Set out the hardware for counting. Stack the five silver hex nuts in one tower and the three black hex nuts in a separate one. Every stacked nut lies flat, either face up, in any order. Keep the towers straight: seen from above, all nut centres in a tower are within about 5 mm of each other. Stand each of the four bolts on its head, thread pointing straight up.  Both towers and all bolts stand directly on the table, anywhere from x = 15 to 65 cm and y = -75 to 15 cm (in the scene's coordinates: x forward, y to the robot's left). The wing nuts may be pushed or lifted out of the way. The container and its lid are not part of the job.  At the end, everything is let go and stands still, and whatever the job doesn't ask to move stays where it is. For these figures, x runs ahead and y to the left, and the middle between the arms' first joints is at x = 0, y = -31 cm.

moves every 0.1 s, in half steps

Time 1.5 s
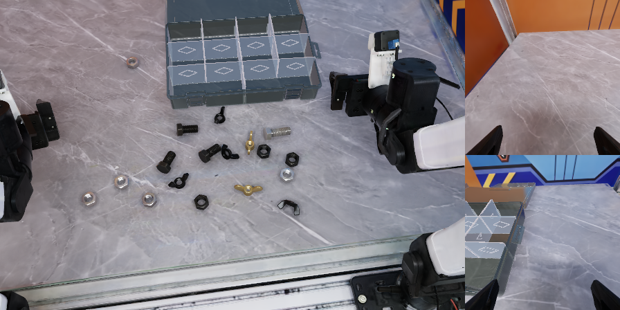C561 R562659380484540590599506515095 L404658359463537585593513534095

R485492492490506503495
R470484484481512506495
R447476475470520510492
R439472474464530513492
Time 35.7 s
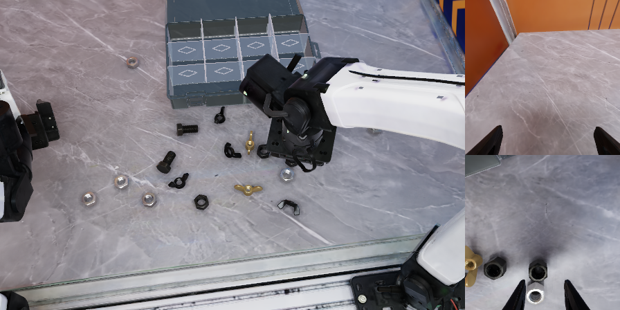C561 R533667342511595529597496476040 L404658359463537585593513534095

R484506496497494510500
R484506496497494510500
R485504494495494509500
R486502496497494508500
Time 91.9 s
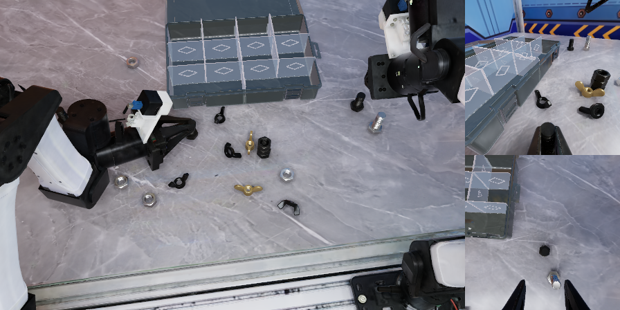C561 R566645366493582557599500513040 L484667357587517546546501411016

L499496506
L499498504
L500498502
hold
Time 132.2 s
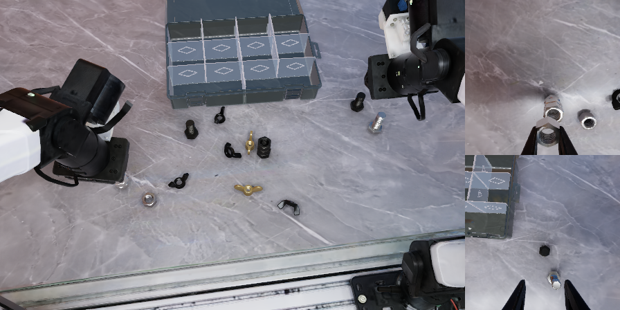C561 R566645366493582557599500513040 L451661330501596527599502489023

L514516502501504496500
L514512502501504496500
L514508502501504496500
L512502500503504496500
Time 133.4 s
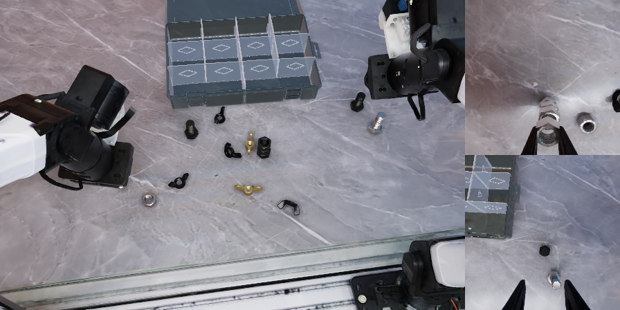C561 R566645366493582557599500513040 L453664330503596526599500487023

L502496502
L502496502
L502496502
L499496504
L499496504
L500496502
L500496502
L499496504
L500496502
L500496502
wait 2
L500502502
L502506502
L502510502502500498500
L502514502
L500516500
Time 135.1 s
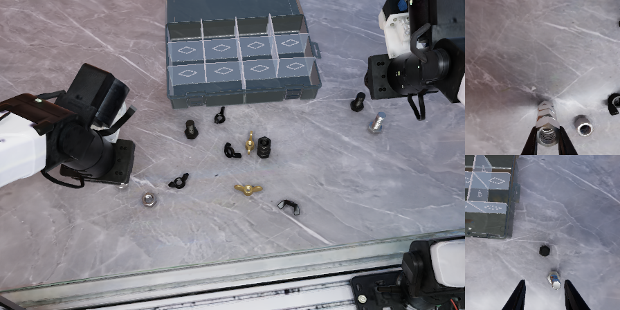C561 R566645366493582557599500513040 L453663331504596529599499487023

L499518494
L497518490
L496520487
L494520487
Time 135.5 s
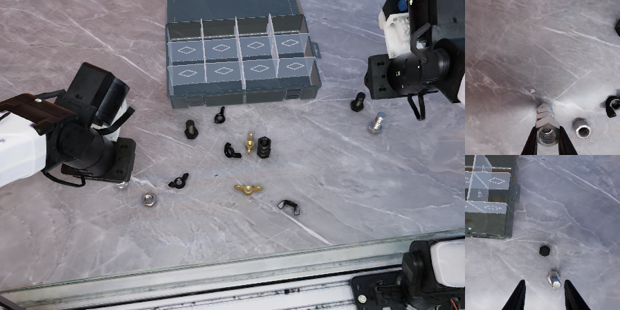C561 R566645366493582557599500513040 L454663332505595530599499487023

L494520487
L495516489
L499510494
L501506496
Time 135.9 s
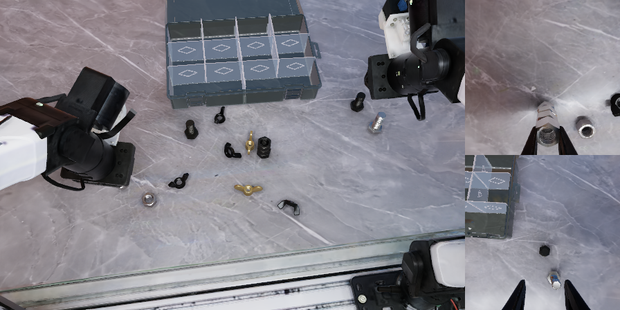C561 R566645366492582557599500513040 L453665331505596529599499487023

L498506498
L498506498
L498504498
hold
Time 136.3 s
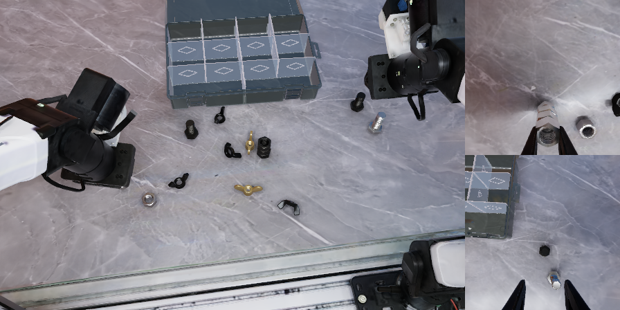C561 R566645366492582557599500513040 L453665331504596528599499487023

hold
hold
hold
L500500500500500500517
L500500500500500500517
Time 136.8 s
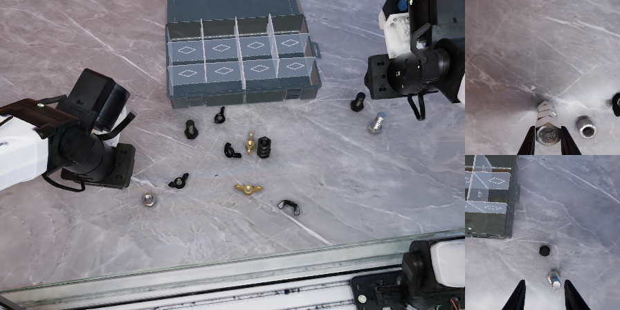C561 R566645366492582557599500513040 L453665331504596528599499487033

L500500500500500500511
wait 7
L500472498
L502444498500502502500
L511404491500514500500
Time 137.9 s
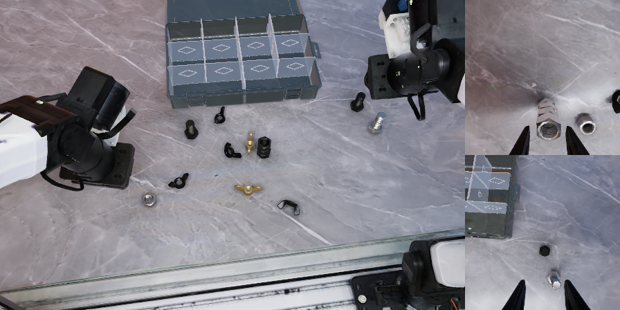C561 R566645366492582557599500513040 L453663330504596527599500486039

L522368489504524501500
L530356474502532500500
L534360458498538502500
L538414444493538505500
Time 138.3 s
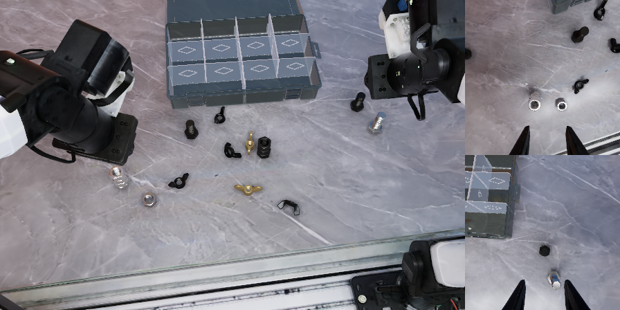C561 R566645366492582557599500513040 L460642331510595531596499472039

L543462435491540507500
L530522443491536507500
L517552462496530503500
L507572479498526502500
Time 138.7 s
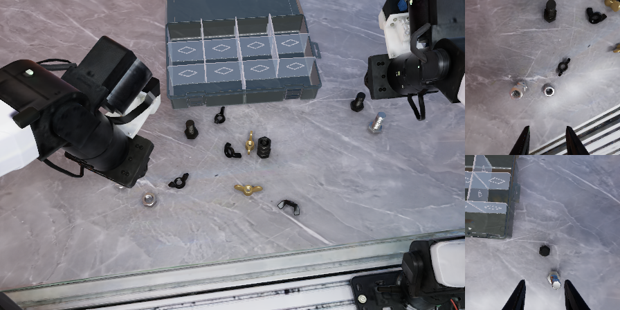C561 R566645366492582557599500513040 L465646322511597522589500455039

L509570495504526499500
L515558510509526493500
L516550516511524493500
L518540517509520493500
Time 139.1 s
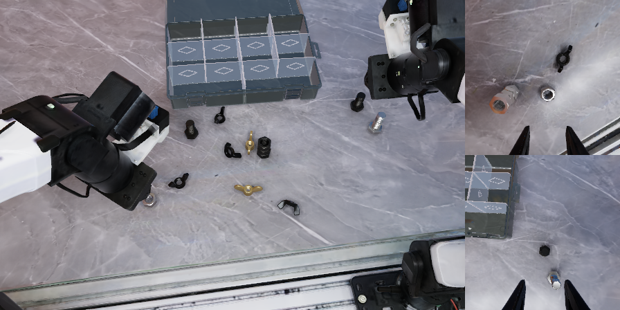C561 R566645366492582557599500513040 L465658320513597520584501445039

L514522518509514493500
L512520516507512495500
L509518511507510495500
L507520509504510497500
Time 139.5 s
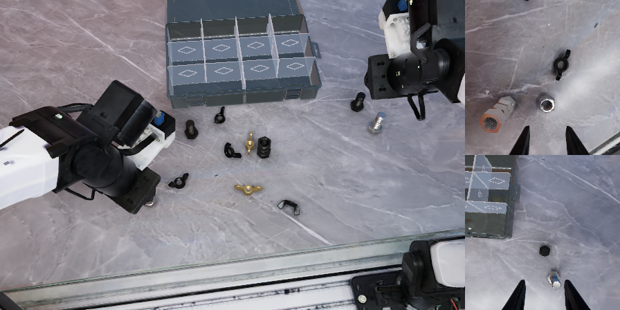C561 R566645366492582557599500513040 L466662321515596522580501441039

L505520507502508498500
L505516509502508498500
L503516508502506498500
L503516506502506498500
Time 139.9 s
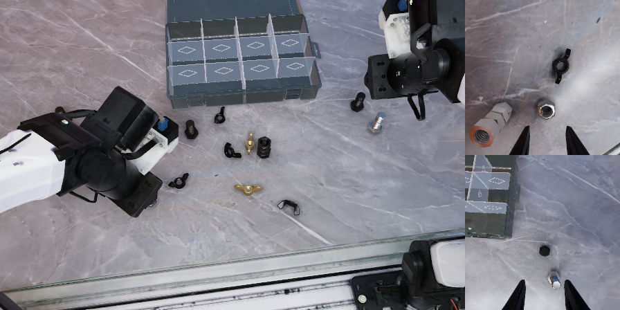C561 R566645366492582557599500513040 L466666321516596521578501438039

L501514504502506498500
L503508504502504498500
L501502504
L503498506
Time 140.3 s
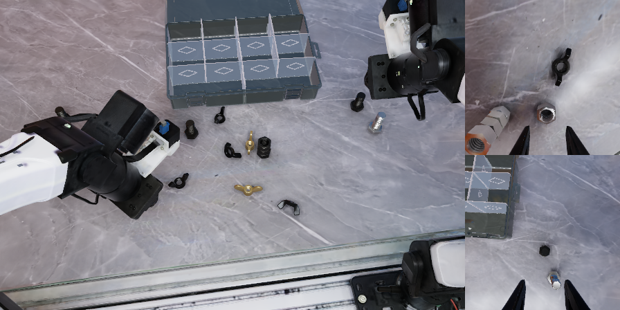C561 R566645366492582557599500513040 L466667322516596521577501437039

L501498504
hold
hold
L500510502
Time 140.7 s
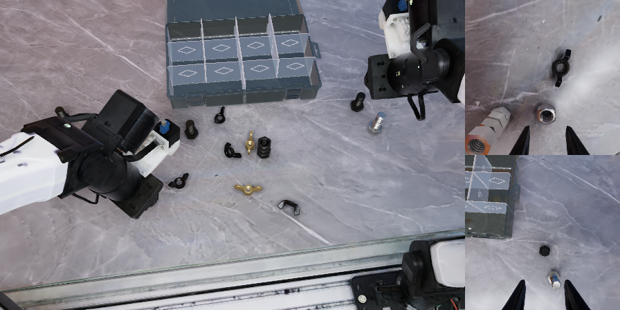C561 R566645366492582557599500513040 L466667322517596522577501437039

L500520502
L500528502
L502520502
L503514506
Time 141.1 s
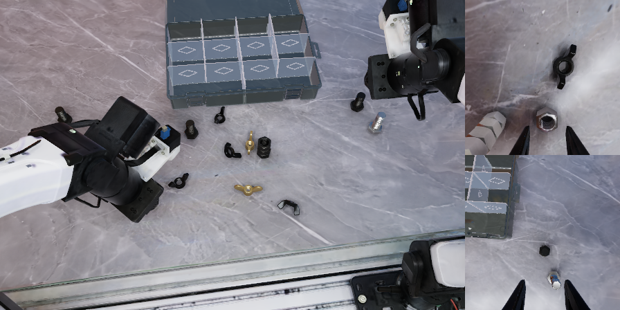C561 R566645366492582557599500513040 L466671322516596521577501436039

L503510506504498497500
L501516504
L502518502
L501516504
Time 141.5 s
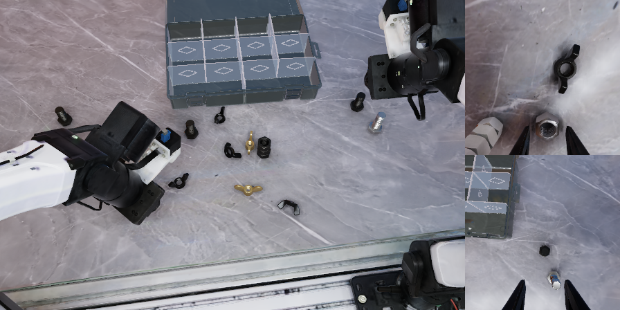C561 R566645366492582557599500513040 L466673322517596522577501436039

L503510506
L501504504
hold
hold
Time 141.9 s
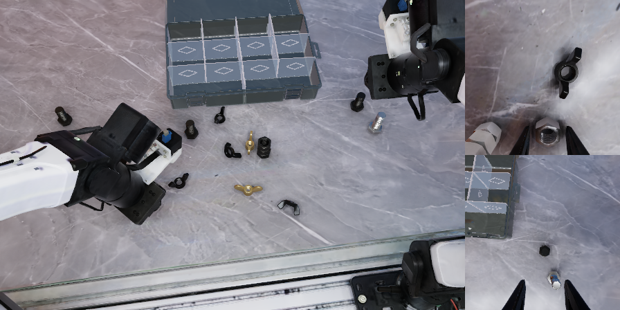C561 R566645366492582557599500513040 L466674322517596522577501436039

hold
hold
L500500500498498500495
L500502500498498500495
L500500500498498500492
